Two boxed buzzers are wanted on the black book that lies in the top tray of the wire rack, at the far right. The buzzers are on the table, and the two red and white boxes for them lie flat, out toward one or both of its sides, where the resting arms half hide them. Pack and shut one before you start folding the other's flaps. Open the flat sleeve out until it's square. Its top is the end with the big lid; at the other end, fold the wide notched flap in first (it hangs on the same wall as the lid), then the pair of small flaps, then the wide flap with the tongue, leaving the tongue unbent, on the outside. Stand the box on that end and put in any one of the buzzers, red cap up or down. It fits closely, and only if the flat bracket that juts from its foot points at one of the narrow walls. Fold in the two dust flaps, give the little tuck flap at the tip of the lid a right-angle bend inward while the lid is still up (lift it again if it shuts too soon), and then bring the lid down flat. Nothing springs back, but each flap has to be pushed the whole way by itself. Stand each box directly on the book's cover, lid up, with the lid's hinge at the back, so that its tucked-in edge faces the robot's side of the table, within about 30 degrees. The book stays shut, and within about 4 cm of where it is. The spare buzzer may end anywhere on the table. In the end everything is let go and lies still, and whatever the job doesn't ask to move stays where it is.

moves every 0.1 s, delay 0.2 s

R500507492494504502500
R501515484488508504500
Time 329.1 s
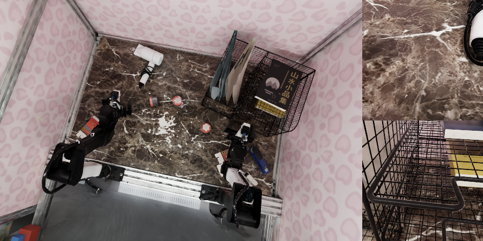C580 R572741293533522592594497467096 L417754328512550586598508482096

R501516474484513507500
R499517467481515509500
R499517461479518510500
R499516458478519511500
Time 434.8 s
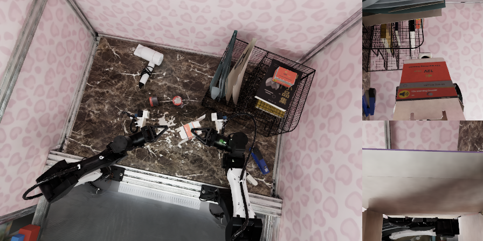C580 R508708277407508535509600500082 L483710282592491539492400497000

L511498503
L522496506500502500500
L532494510
L536491512501503500500
L529489499501505499500
L523491487501506499500
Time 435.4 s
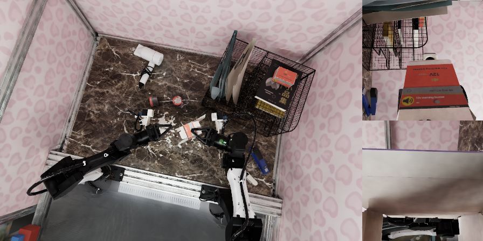C580 R508708277407508535509600501082 L491710284593493536493400498000

L521495479501507499500
L522496480501507500500
L525495489501506499500
L528494495501505499500
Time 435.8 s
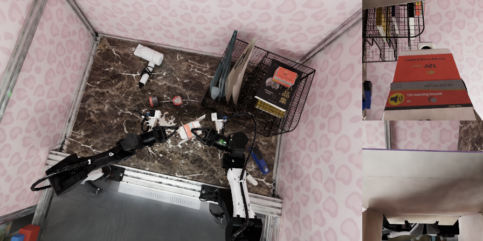C580 R508708277407508535509600501082 L496709278595492530492400498000

L522494498501504499500
L514494499
L495494491
L482494483
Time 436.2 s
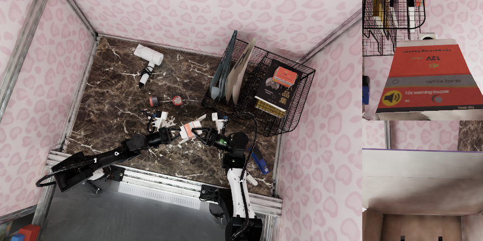C580 R509708277407508536509600500082 L501709277596492528492400499000

L473494478501502498500
L478476482504502494500
L488461490506501491500
L494451495507501489500
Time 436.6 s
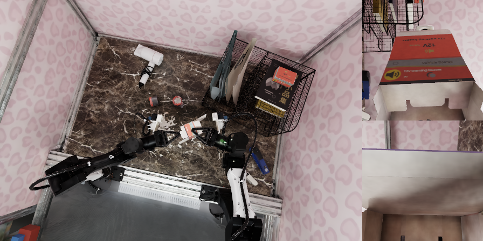C580 R509708277407508536509600500082 L494706273596488527489401497000

L495446497508500488500
L512455503506501491500
L528469508504502495500
L528485508502502498500
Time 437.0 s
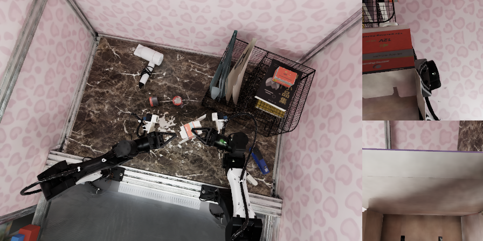C580 R509708277407508536509600500082 L492694272594477526479403491000

L519508504499502503500
L508520499498502505500
L505525497497502506500
L505534497496502509500
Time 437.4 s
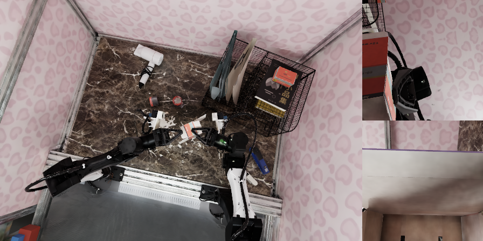C580 R509708277407508536509600500082 L498692274594477525478403491000

L513529500496502508500
L520520504497502506500
L519513503498502504500
L514505502
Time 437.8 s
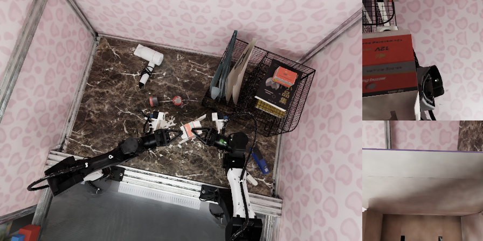C580 R509708277407508536509600500082 L501700275595484525485401495000

L499506497499501502500
L489512493499501503500
L481519490498500505500
L475519488498500505500
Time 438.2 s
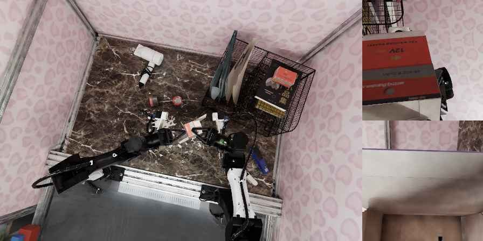C580 R509708277407508536509600500082 L501703275596486525487401496000

L483523491497500506500
L493533495496501508500
L501535498495501509500
L503542499494501511500
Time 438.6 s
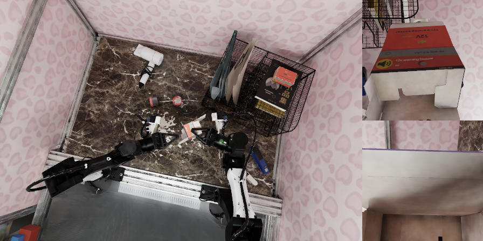C580 R508708277407508536509600500082 L494709271596491526491400498000

L504545498494502512500
L503542498494501511500
L517528502496502508500
L530514507498503504500
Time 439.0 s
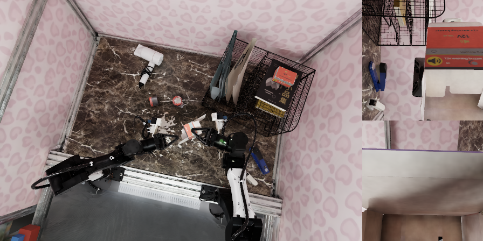C580 R508708277407508536509600500082 L495723271597504526503400504000

L528504507499502502500
L518488504502502498500
L505479499503501496500
L501473499504501494500
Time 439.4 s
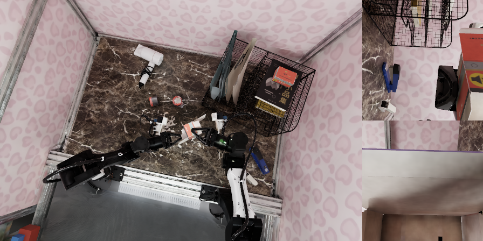C580 R508708277407508536509600500082 L501725273597506525505400505000

L500464499505501492500
L508468502504501493500
L517475506503501495500
L517482506502501496500
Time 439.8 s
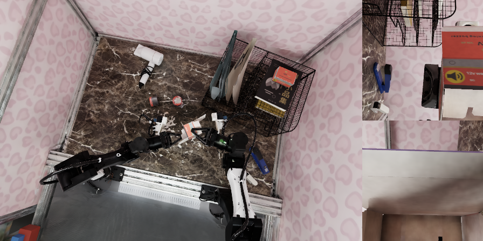C580 R508708277407508536509600500082 L500719273597501525500400503000

L513490504
L495492497502501498500
L484489493502500497500
L477487491502500496500
